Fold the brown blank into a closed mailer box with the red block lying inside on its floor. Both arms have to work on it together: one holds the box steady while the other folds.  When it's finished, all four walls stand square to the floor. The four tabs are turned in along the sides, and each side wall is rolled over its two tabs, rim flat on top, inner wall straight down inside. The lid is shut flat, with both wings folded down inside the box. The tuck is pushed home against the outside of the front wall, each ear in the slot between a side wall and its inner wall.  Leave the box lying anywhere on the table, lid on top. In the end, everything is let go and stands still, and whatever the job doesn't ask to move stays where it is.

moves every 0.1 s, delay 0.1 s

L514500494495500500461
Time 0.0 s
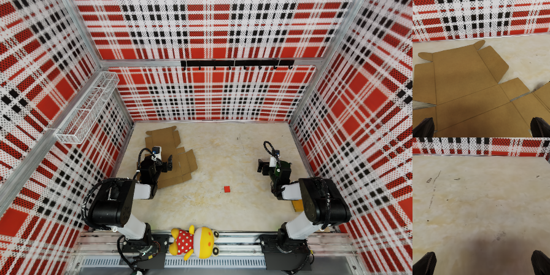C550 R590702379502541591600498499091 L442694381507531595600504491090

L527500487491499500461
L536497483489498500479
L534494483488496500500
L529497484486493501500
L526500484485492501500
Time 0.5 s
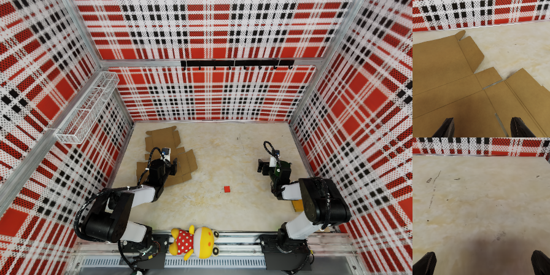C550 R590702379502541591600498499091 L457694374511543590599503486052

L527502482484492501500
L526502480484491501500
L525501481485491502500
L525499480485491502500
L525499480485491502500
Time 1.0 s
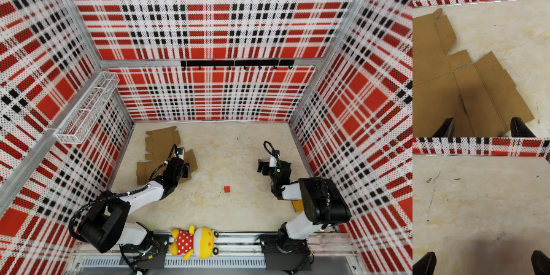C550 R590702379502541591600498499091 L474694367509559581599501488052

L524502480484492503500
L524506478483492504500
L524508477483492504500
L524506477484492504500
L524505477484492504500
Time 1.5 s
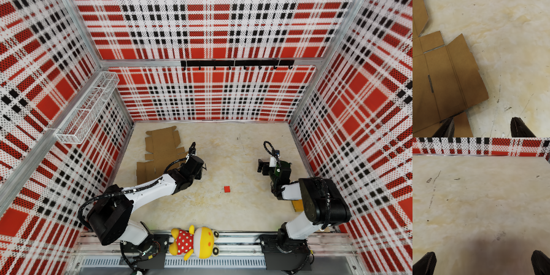C550 R590702379502541591600498499091 L490693360508572569599499490052

L524504477484492505500
L523503477484492505500
L524503476484493505500
L524504475483493505500
L524505474483494505500
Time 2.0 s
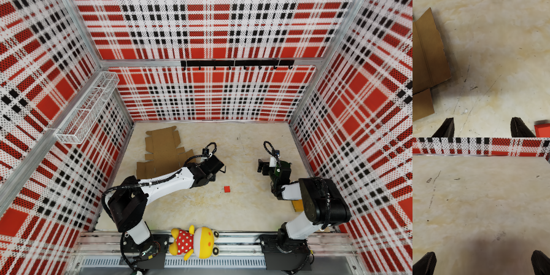C550 R590702379502541591600498499091 L507692353505584554600498495052

L525505472482495505500
L525506471482496506500
L524505471482496506500
L519512474486496506500
L513519475489496506500
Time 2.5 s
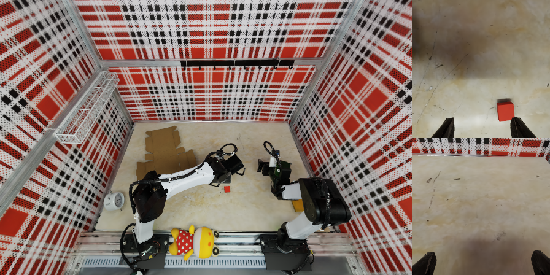C550 R590702379502541591600498499091 L522692347504591541600497497052

L508524478492497506500
L508522482494497505500
L508516487495498504500
L504508492497498503500
L502506493498498503500
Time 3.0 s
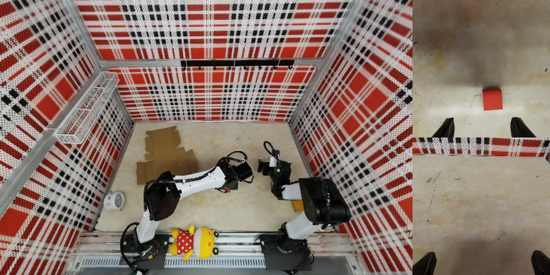C550 R590702379502541591600498499091 L527700341502594535600499499052

L501506493498498504500
L502508493498499504500
L502509493497499504500
L500509493497499504500
L501507493498499504500
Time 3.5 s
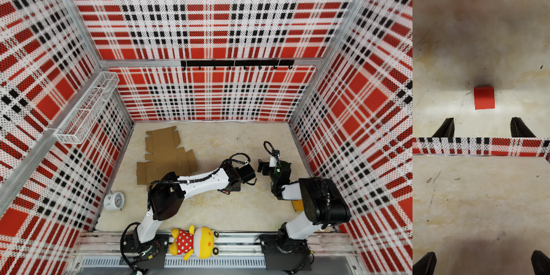C550 R590702379502541591600498499091 L530702340501594534600499499052

L501507493498499504500
L499505493498499504500
L497504495498499504500
L494503496498499504500
L494502496499499505500
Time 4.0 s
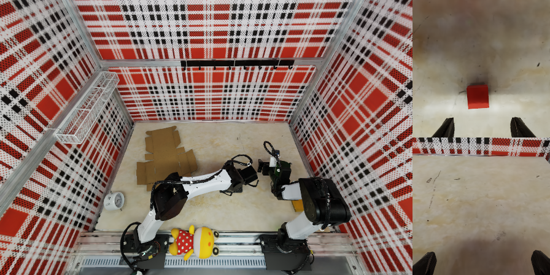C550 R590702379502541591600498499091 L532703339502594534600498500052

L494502496499500505500
L494502496499500505500
L494503497499500504500
L494502499499499503500
L496501500
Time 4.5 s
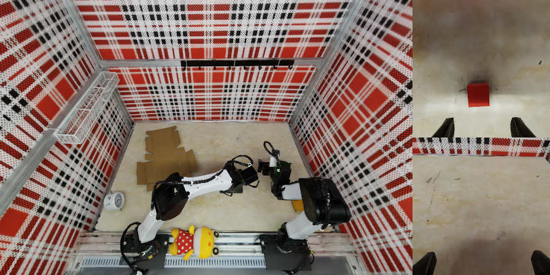C550 R590702379502541591600498499091 L531704338499594533600501500052

L498500501
hold
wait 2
L500506503
L500513504501498500500
L499520504501497500500
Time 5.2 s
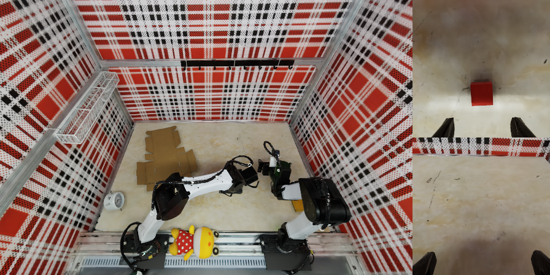C550 R590702379502541591600498499091 L531704338498595532600502500052

L499525504501496501500
L498520503
L498518504
L497516504501498500500
L497516504501497500500
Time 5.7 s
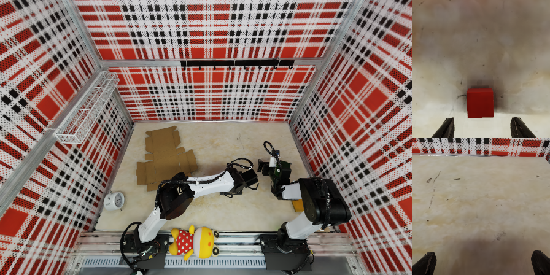C550 R590702379502541591600498499091 L531710339497594533600502503052

L497514504
L496514504
L495513503
L495512503
L495513503
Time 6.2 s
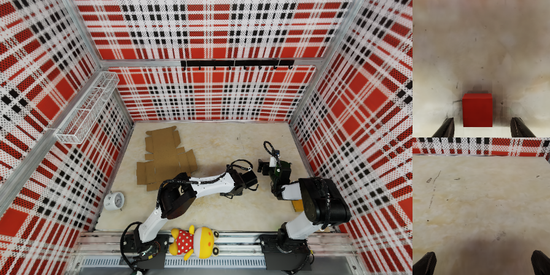C550 R590702379502541591600498499091 L532714339497594533600502505052

L495514503
L494512502
L494510503
L495507503
L495506503
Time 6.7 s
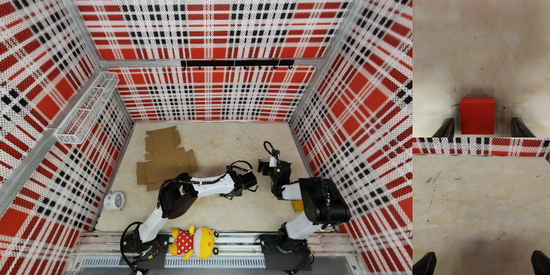C550 R590702379502541591600498499091 L532716339497594533600502505052

L495506503
L494506503
L495506502
L496504502
L499501501
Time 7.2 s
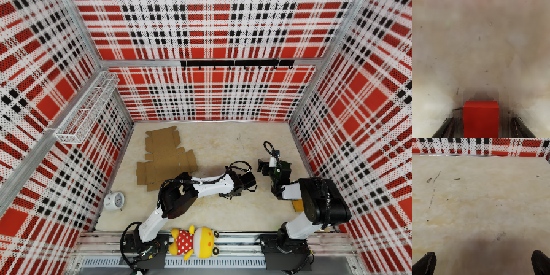C550 R590702379502541591600498499091 L531717340496594533600503505052

hold
hold
hold
L499500499499500500467
L499500500499500500467
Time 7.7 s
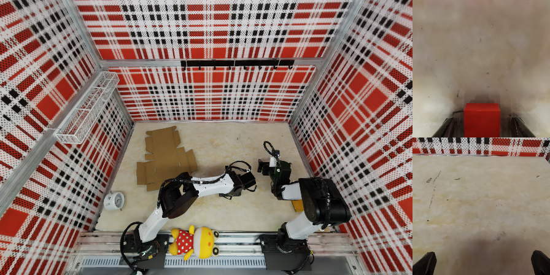C550 R590702379502541591600498499091 L531717340496594533600502506037

L499500499499500500482
L499500499499500500491
L500500499499501500491
L500500499499501500491
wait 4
R500500500500500500460 L501484499
R500500500500500500460 L501469499
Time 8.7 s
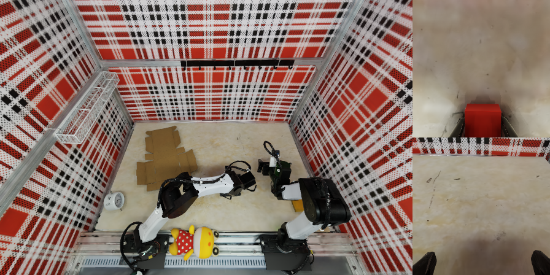C550 R590702379502541591600498499073 L531717340496594533600502506028

R500500500500500500469 L501466499
R500500500500500500490 L491462505
R500500500500500500494 L478461509501502498490
L478465509502502497490
R485498500496498503500 L478466509502502497490
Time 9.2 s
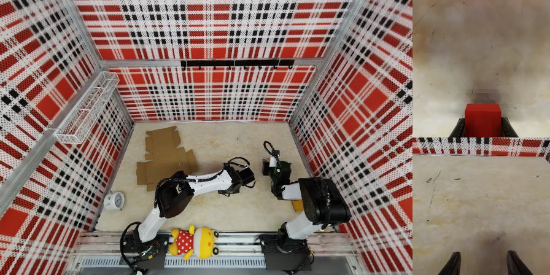C550 R590702379502541591600498499042 L525709342494595532600504506028

R470497500493495506500 L480470507502503497490
R461494501491494508500 L480474506501504498490
R459489503492494509500 L473478510501504498490
R461491501490496509500 L468481513502504497490
R461495498488496510500 L464485514502505497490
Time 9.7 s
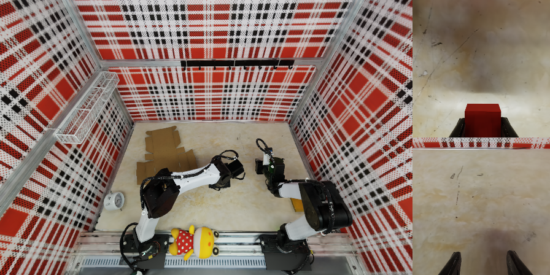C550 R575701379490550586599505509042 L513704345493595530600506505028

R461495497487496510500 L465486516502505496490
R461494497487496510500 L469485518503506495490
R460493498488496510500 L470486518504506495490
R458493497488495510500 L470486518504507495490
R457494496487495510500 L470487519504507495490
